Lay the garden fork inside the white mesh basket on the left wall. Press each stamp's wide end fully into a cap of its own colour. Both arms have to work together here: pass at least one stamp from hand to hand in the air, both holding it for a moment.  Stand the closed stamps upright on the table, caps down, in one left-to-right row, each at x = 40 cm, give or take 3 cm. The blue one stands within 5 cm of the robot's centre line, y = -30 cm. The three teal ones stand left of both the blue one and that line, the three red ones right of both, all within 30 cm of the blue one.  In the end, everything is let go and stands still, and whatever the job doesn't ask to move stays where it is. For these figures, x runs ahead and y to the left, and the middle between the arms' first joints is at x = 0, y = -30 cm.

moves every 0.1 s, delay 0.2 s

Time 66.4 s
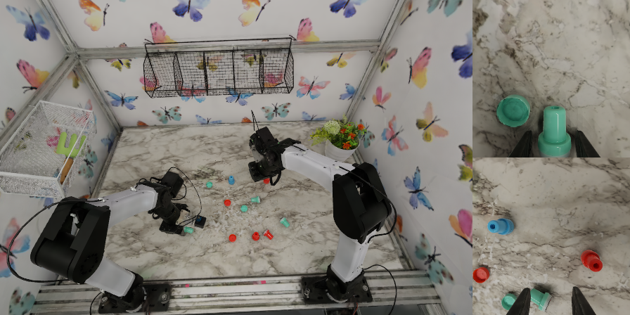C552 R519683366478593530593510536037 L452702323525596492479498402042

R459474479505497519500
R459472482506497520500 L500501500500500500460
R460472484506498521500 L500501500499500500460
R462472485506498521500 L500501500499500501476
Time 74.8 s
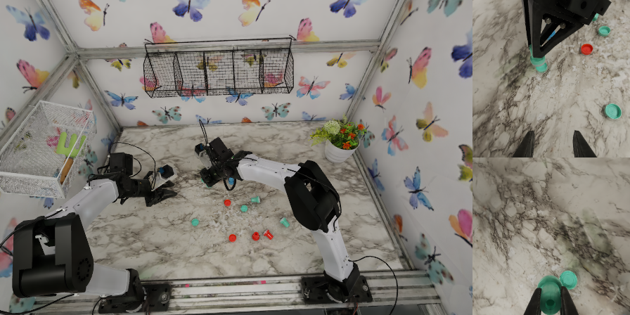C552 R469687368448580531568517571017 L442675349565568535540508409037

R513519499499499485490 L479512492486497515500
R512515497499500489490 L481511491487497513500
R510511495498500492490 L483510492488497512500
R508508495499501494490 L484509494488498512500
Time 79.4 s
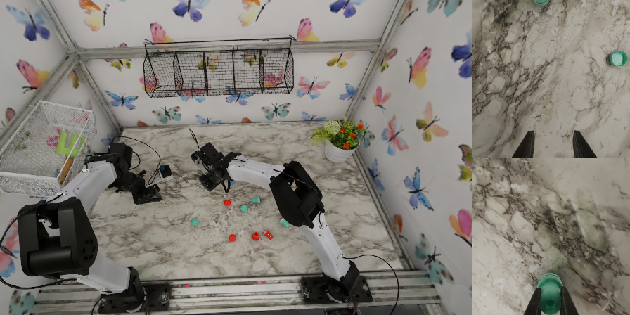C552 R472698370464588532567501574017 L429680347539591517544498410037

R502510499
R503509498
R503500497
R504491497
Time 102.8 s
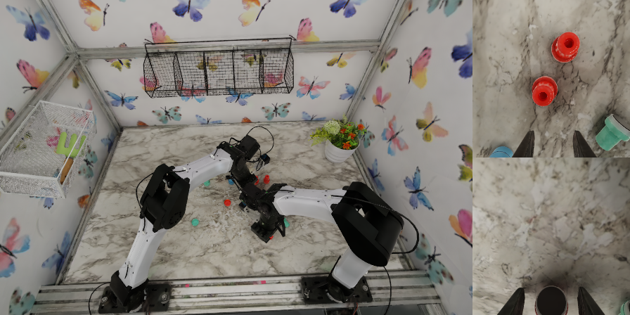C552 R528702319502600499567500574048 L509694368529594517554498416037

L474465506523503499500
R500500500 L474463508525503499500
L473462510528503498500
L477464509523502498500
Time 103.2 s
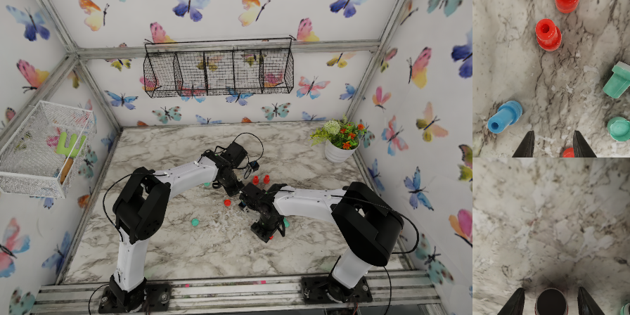C552 R527703320501600499567500574048 L498692362525593526551510415037

R500499501500500500460 L476462509525502498500
R499499501500500500460 L477461510528503499500
R499499500500500500472 L469465501529504501500
R499499500500500500476 L468463501530504501500
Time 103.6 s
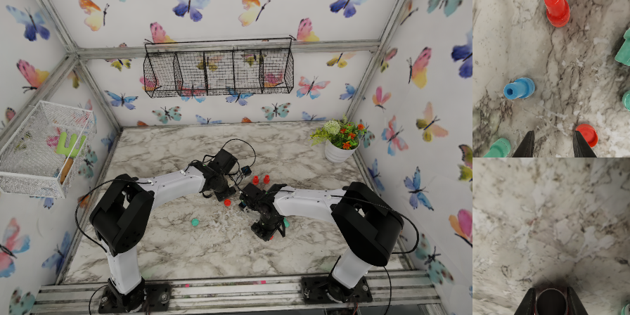C552 R528703319501600499567500574027 L489691359523590538547524415037

R499492501500500500476 L472460504532504501500
R500484501500500500476 L474460504532503501500
R497475501498504501490 L477460504532503501500
R494468502496507502490 L479460502532503501500
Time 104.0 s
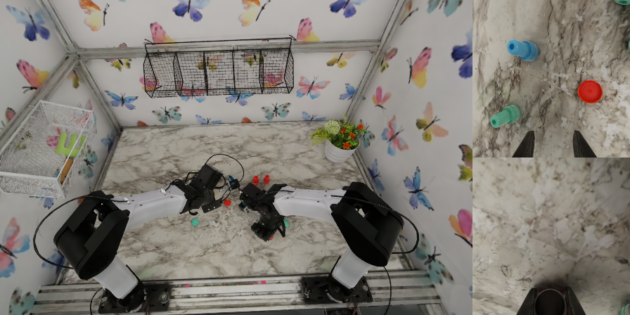C552 R528702319502600499567500574025 L477690352520583552539542418037

R490467500493514503490 L482459500532503501500
R490469497489519503490 L484459499531503501500
R490472494486523502490 L487458499531503501500
R488474493484525502490 L488459500531503501500
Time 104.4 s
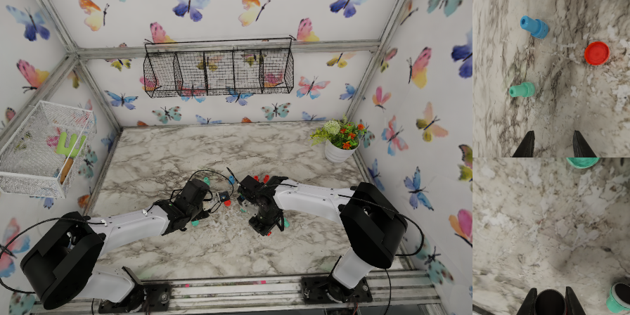C552 R525694320499600497571503570025 L469688348517573566531560426037

R486478491482526501490 L489460499531503501500
R485483490482525501490 L490460500530502501500
R490489491485520500490 L495461504525501499500
R491490492487518500490 L497461506523500497500
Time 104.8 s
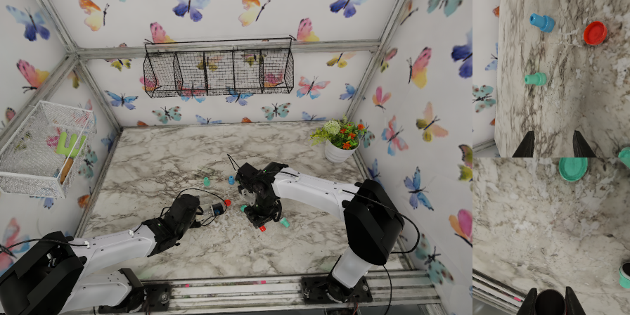C552 R520686320493599488583512555025 L464686343517561577522574436037

R491491493488516500490 L497463505522500496500
R490490496489515500490 L496467502520500496500
R490491497490513500490 L497468502519500496500
R494495497492510499490 L499467505516499495500
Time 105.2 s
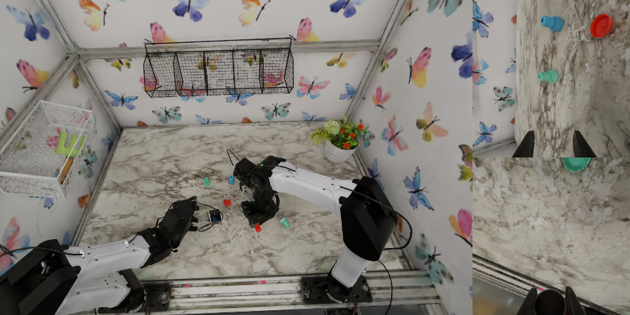C552 R516682318489597479590518539025 L462683342518550584515584447037

R495496497493508499490 L499468505515498494500
R495496497493508499490 L498469503514498494500
R493495499493508500490 L497471501513498494500
R492494499494508500490 L496472500512498494500
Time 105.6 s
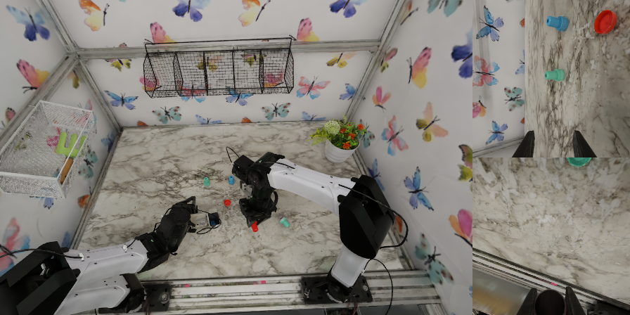C552 R514679317486596474594521528025 L461682341518544588511588454037

R494496499494506500490 L497472502511498493500
R496498499495505499490 L498474503510498493500
R498500499496503499490 L499475504509498493500
R499501499497503499490 L499476504509498493500
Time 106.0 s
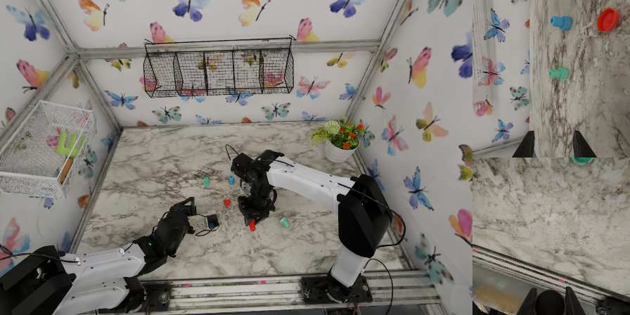C552 R512677316484595472595523523025 L461680340519541589510590457037

R499501500497502499490 L499477504508498493500
R499501500497502499490 L499477503508498493500
R499501500497502499490 L499480503507498494500
L499487502505498496500
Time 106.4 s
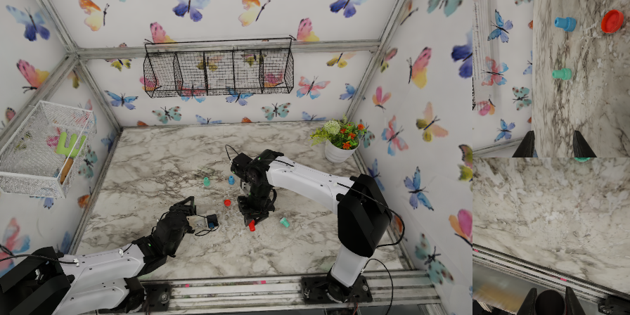C552 R512677316484594471595523521025 L461679340519538591511591460037

L499496501
hold
hold
hold
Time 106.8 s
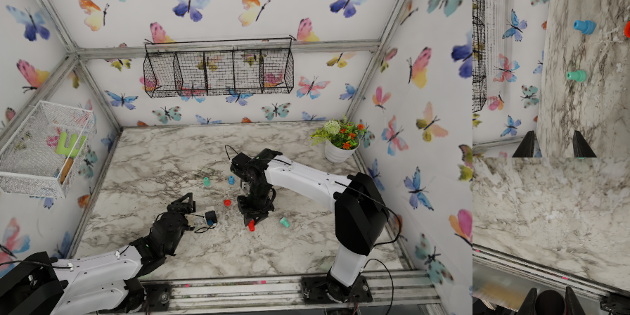C552 R511677316484594469596522519025 L460674341519532593516592465037

L501502500
L500502500
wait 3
L506501495
L512501490
L517501486500501501500
L516500486
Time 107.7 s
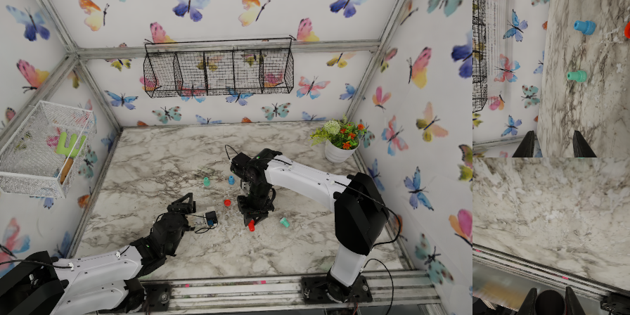C552 R511677316484594469596522519025 L462674340520531593515593466037

L515498488501497500500
L516496489502496500500
L516494490502496500500
L516493490503496499500
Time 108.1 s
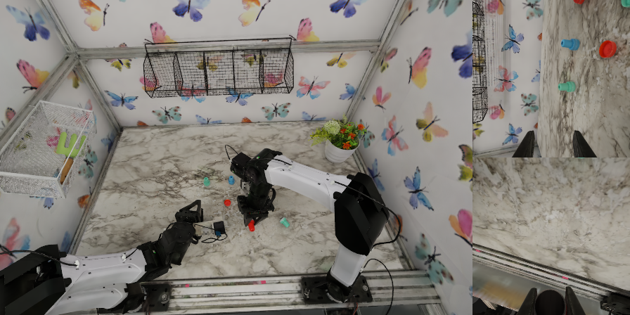C552 R511677316484594469596522519025 L468676335523532592511593465037

L515493489504496499500
L515494489504497500500
L516493489505497500500
L518490490505497499500
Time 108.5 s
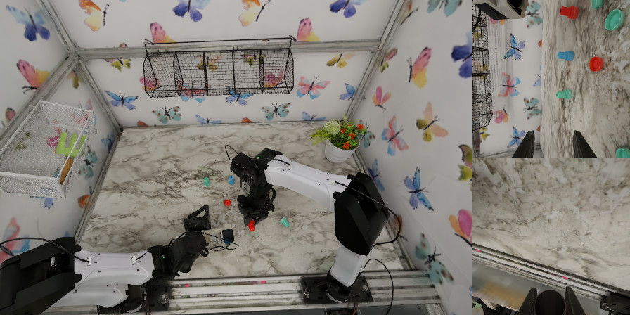C552 R511677316484594469596522519025 L475676330524531592507594467037

L519489489505497498500
L519489489505498498500
L518490489505498499500
L518492489505498499500
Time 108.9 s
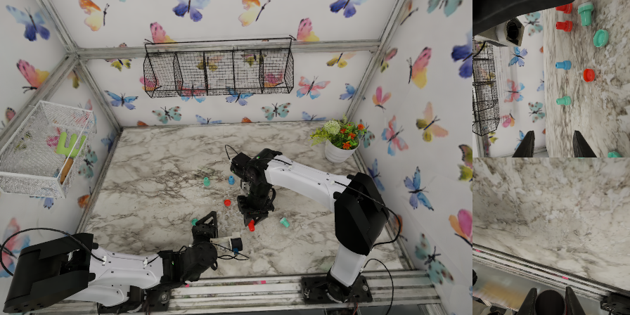C552 R511677316484594469596522519025 L482676325525528593502596471037

L518492488505498499500
L519492488506498499500
L519491488506498499500
L519491488505498499500
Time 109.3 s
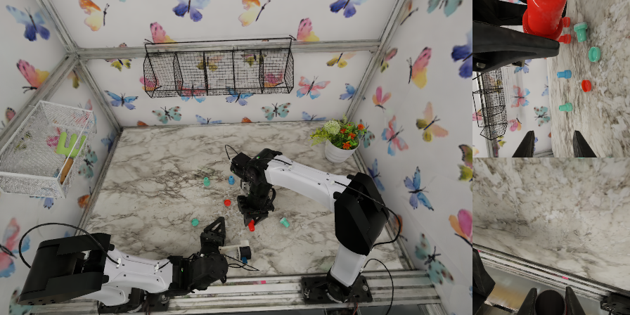C552 R511677316484594469596522519025 L488676320526525593498597475037

L519491487505499499500
L519492487505499499500
L518495487505499501500
L519494487505499501500
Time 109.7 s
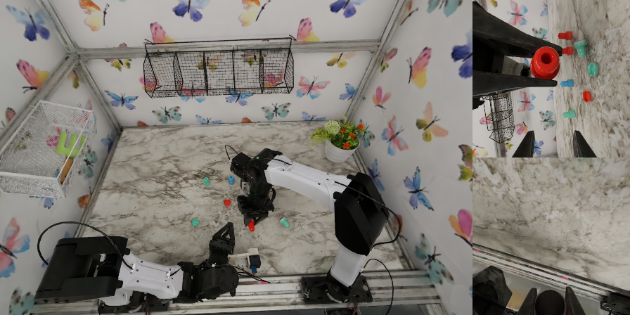C552 R511677316484594469596522519025 L495675315528521594496598479037

L519493487505499501500
L519493487505499501500
L512495492504498501500
L510496494503498501500
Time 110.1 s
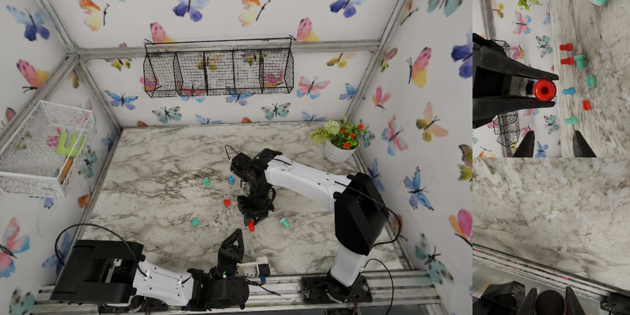C552 R511677316484594469596522519025 L502675310530518594494598483037

L509496494503498502500
L509496494503498502500
L509498496503498502500
L507499500503498502500
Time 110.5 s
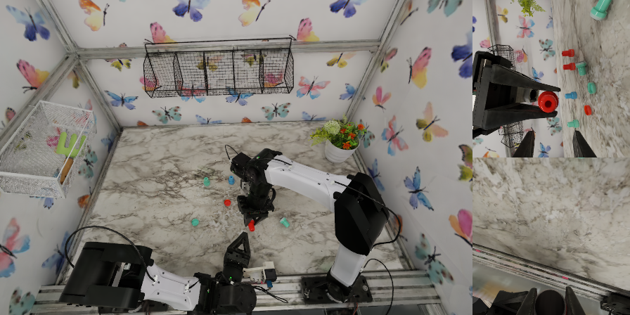C552 R511677316484594469596522519025 L506674308531516594494599485037

L508499501502498502500
L507497501
L507495503
L505497506
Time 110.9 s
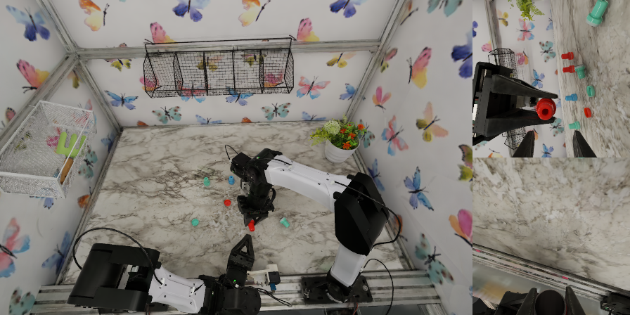C552 R511677316484594469596522519025 L508675307531516594492599486037

L504499507
L504498507
L504498505
L504498503
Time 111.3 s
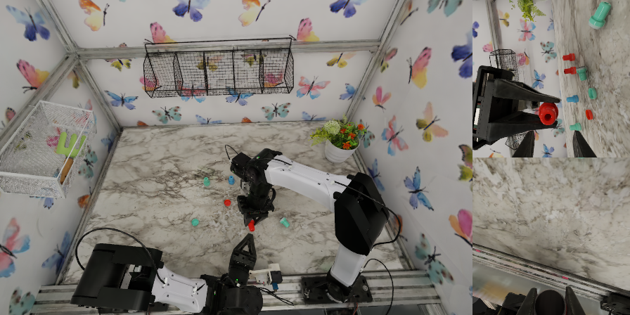C552 R511677316484594469596522519025 L509675308530515594492599487037

L504499502
L503499502
L503499502
L503499502
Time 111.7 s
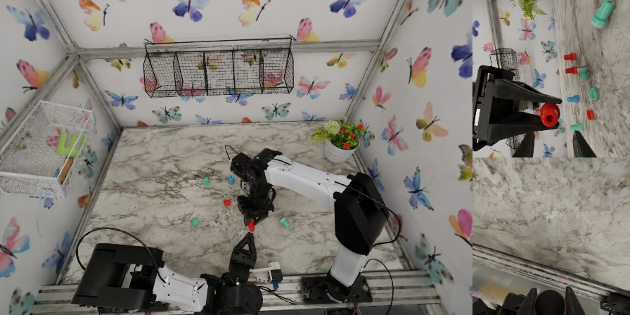C552 R511677316484594469596522519025 L510674308530515594492599487037

L503499501
hold
hold
hold
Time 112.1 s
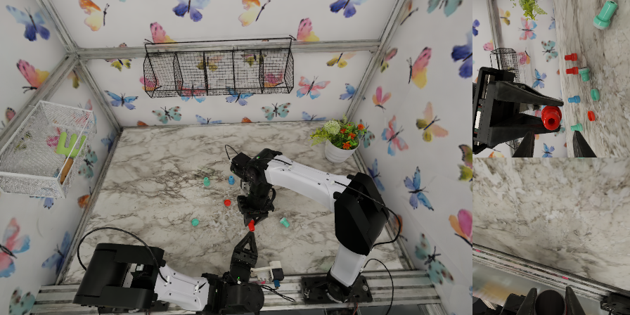C552 R511677316484594469596522519025 L510674309530514594493599487037

hold
L500501507
L501501514
L502501519
L504501519
L504501511
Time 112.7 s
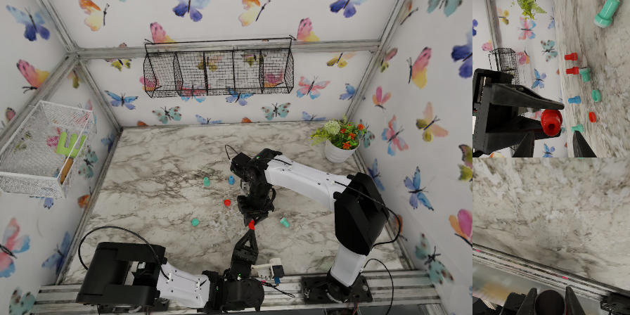C552 R511677316484594469596522519025 L510674312529515595492599487037

L503500504
L502499500
hold
L500500500
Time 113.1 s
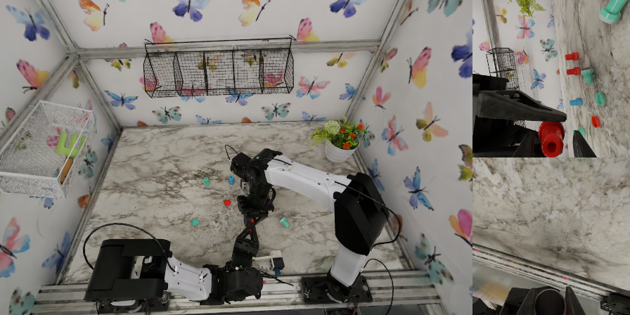C552 R511677316484594469596522519025 L511675316529515595491599487037

hold
hold
L498502501
L498502501500500501463
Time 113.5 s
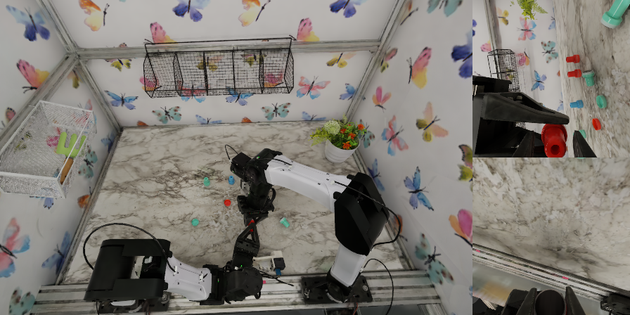C552 R511677316484594469596522519025 L512674316530515594492599487037

L499502501500500501463
L499501501500500501484
L500501501500500501484
R500500500501499500524 L500501500500500501484
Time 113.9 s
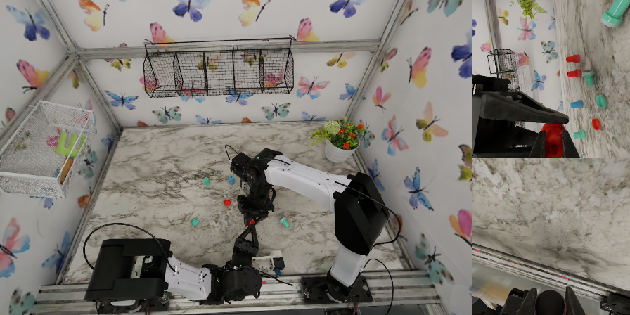C552 R511677316484594469596522519025 L512674316530515594492599487017

R500500500500500500524
R500500500500500500520
hold
hold
hold
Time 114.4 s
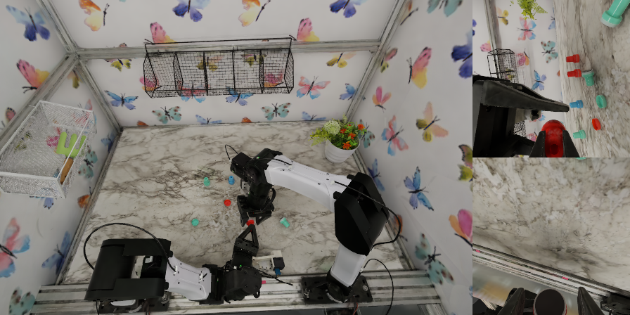C552 R511677316484594469596522519048 L512675316530515594492599487017

R501493505 L497501494497499499490
R502485510 L496501488494498497490
R512485516501498499500 L487502496487495492490
R523490517501496498500 L481497507482492486490
R534505511502492496500 L475496516479489482490
R536516506504489495500 L472501522477488482490
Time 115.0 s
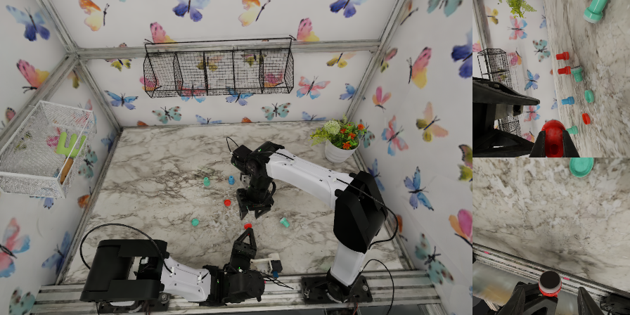C552 R511673321482594472595524519048 L509678315528522594491598480017

R535523501505487495500 L472506521476489483490
R533523500508485496500 L474507519475490483490
R529517504511485499500 L475506518475491483490
R527514506512485500500 L476506517475491483490
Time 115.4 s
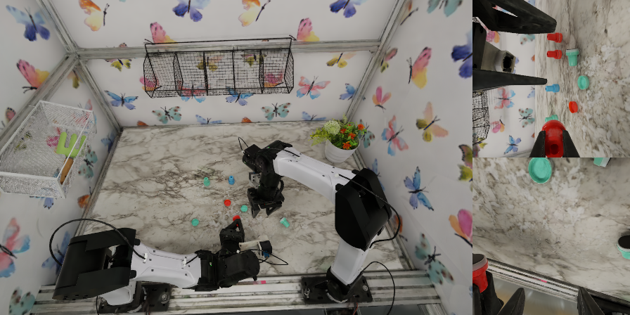C552 R522679324490595472595518525048 L500678323520537591510591461017

R525514507512485499500 L478507518476492483490
R523515507512485499500 L481509518475492483490
R522515507512485498500 L488509520475493483490
R521513507512485498500 L495508520475493483490
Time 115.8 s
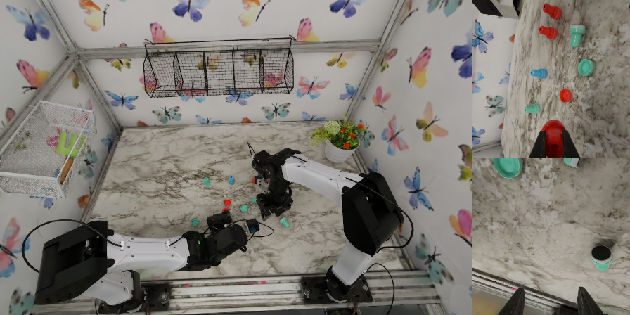C552 R530685326494598479591514538048 L490680331517554583529577444017

R519511508512485498500 L507503520476493482490
R518510508512485498500 L517500519477493481490
R516510508512486498500 L520504516476493483490
R515509507511487498500 L517506514475493484490
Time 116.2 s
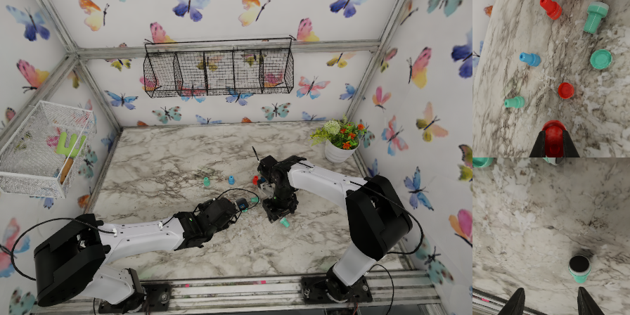C552 R536690327498599486587509549048 L485684339517567572545560434017

R513507507509490499500 L514506512475492484490
R511505507507492500500 L510505509477493485490
R508503505505495500500 L509504503482495488490
R505501502504496500500 L507503501483495489490
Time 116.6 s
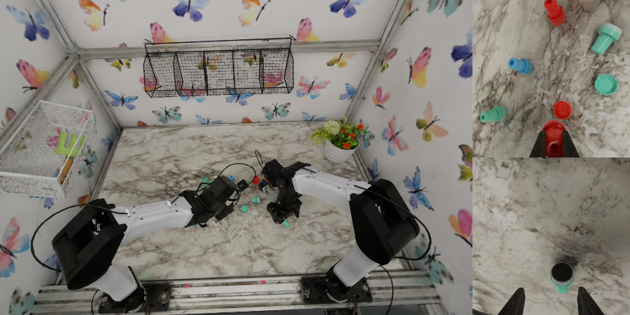C552 R541694330501600495580502560048 L489686347523580556560534428017

R503499500503497500500 L506502501485495489490
R503499498502498500500 L505501503485494489490
R503498497 L505499502489495491490
R503498497 L505499502490497492490
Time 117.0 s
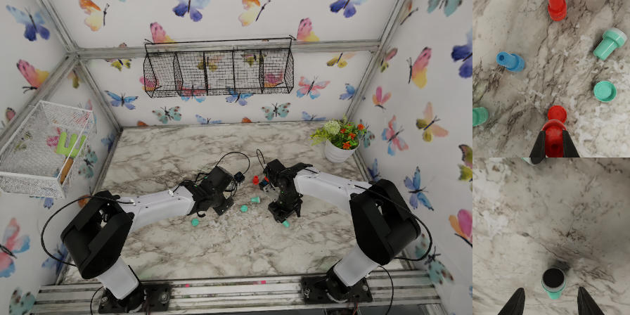C552 R542695332501600498578501562048 L489689349528585545567516428017

R502499498 L505499502491497493490
L503498504492497493490
L504497503494497495490
L505495501496499496490
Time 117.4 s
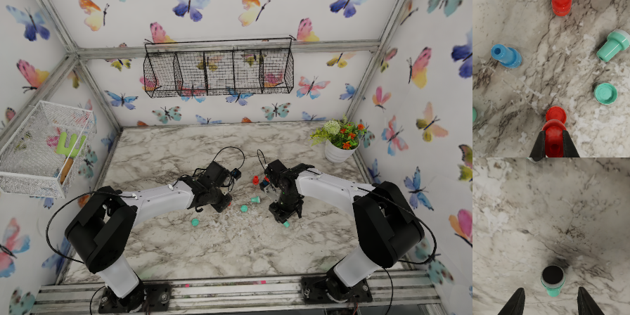C552 R542694331501600499578500563048 L488691350531587538571505430017

L506494500498499497490
L505493501499500497490
L505493501
L504494502
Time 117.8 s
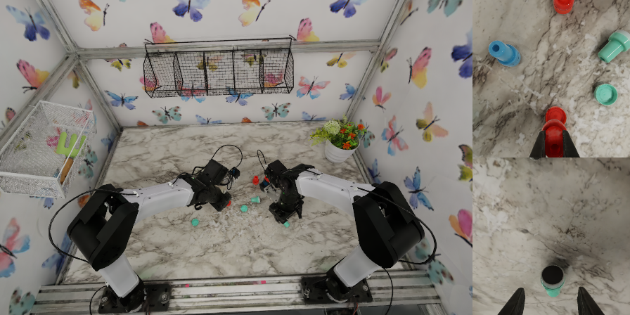C552 R543694331501600499577500563048 L488691351533588535572500431017

L504494502
L502496501
L501498500
hold
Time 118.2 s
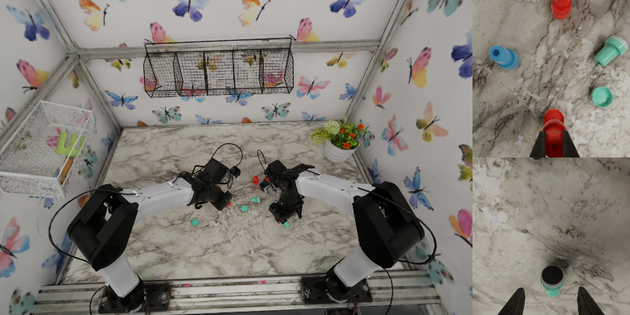C552 R543694331501600499577500563048 L489690351535587535572499431017

hold
hold
R501507500500499500500 L501502502
R502514500500498500500 L503505504
R502520500 L503508504
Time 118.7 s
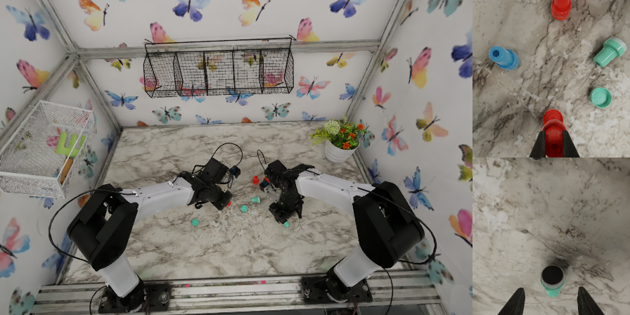C552 R543694331501600499577500563048 L489690351535587534572498431017

R501523502 L503511505
R499519503 L503508504
R499514503 L503505504
R498508503 L502503503
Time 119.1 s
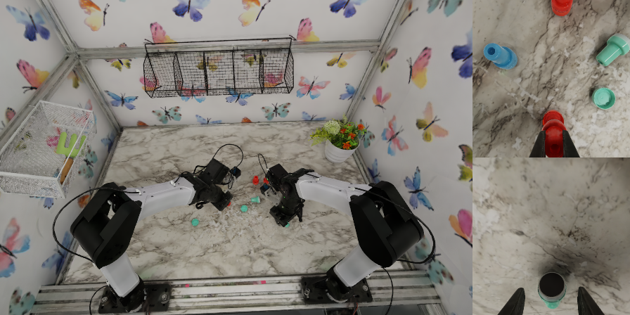C552 R544699330501600499577500564048 L489692351534588533572498431017

R499506502 L501504503
R500506500 L501505502
R501506499 L501505502
R501507499 L501506501
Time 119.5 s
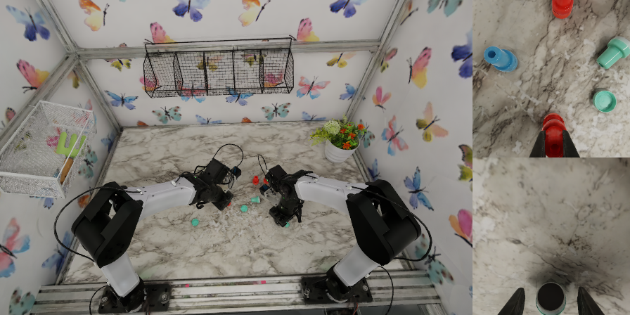C552 R543700331500600501577500564048 L490692352534587534572498431017

R501506499 L500506501
R501504499499499500460 L500506500
R500501500500499500460 L499505499
R500500500500500500473 L499505498
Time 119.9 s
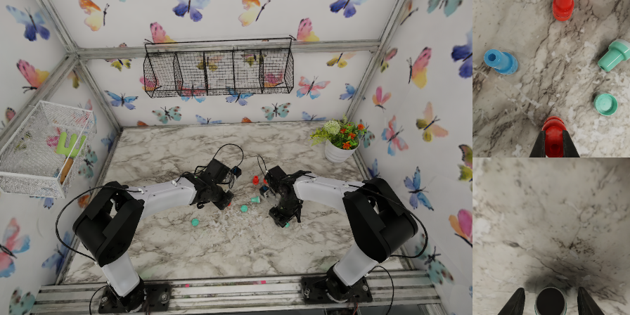C552 R543702331501600499576500565038 L490693352535587535572498431017

R500500500500500500476 L499504499
R500493500500500500476 L498507498
R500486500500500500476 L498509498
R499479500498503501490 L498511498
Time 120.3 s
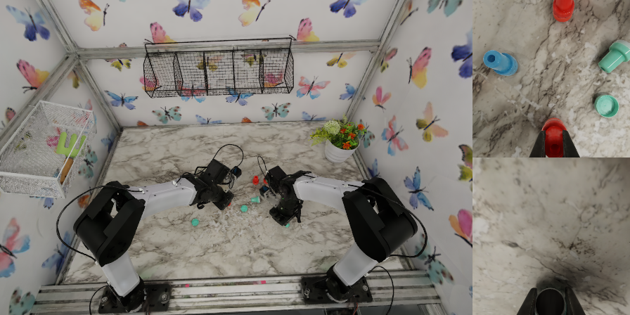C552 R543702331501600499576500565025 L490693353535587535572499431017

R497472501497506502490 L498512498
R493467502496512505490 L499511499
R490466499493518506490 L499510499
R488468496490522507490 L498509498
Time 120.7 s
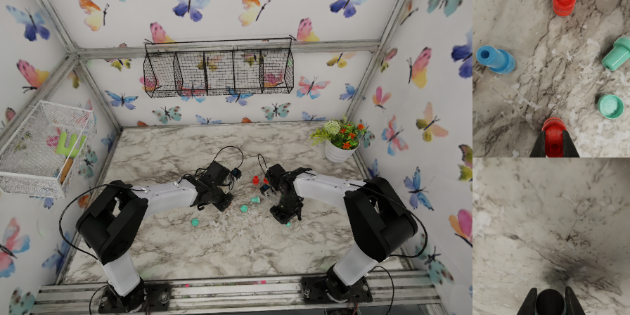C552 R544700331502600497577500564025 L490695352535587535572498431017

R486469494488524508490 L497508497
R485472492487525508490 L498497497
R484475490485525508490 L497489497
R482477489484526507490 L499478500
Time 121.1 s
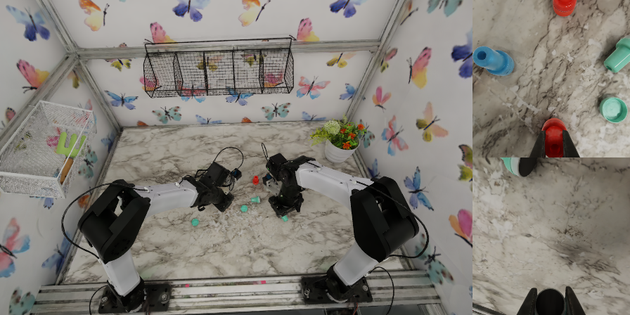C552 R540690332495599491588509547025 L491696353536586536572499431017

R481477490484526507490 L502466503
R480476491484526507490 L509464513500502500490
R480476491484526508490 L514468520501503500490
R481477492486523507490 L515481522500506501490
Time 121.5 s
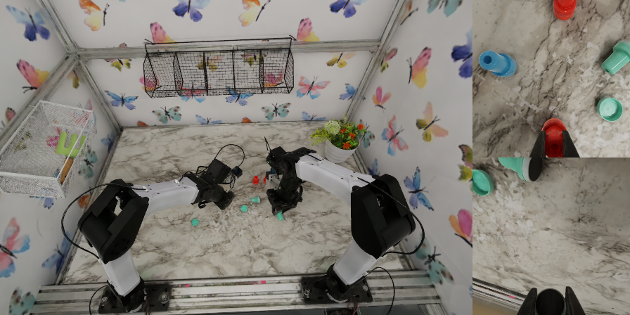C552 R535685330486597481595519524025 L491693354535587534572498431017

R482478492488519506490 L514497520498508503490
R486483494491513504490 L512509516496511504490
R490488495494508503490 L511509515497512504490
R494492496495505502490 L513505515498513503490
